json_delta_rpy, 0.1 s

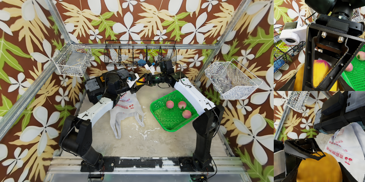R 426 39 315, 15 91 -39, 50 -41 -76, 59. L 426 37 320, 47 -88 -2, -83 -44 -33, 54. Camera -50 65 802, 63 0 -77, 0 -100 0

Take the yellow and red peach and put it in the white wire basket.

{"right": {"grip": 0.91}, "left": {"grip": 0.13}}
